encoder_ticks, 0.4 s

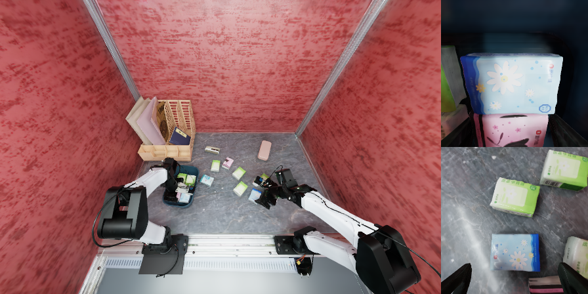R joints 19 68 31 -26 -25 -37, 221 -160 72, 26 51 -82, 88 -47 -1, 90. L joints 0 89 48 -49 5 97, 234 291 31, -3 -7 -100, -99 12 2, 77. Camera -50 58 797, 63 -1 -77, 0 -100 1
2259,2821,2406,1748,1768,1624,90,2053,3065,2591,1486,2103,3146,77

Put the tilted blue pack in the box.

2259,2821,2406,1748,1768,1624,90,2094,3060,2806,1269,2126,3189,89
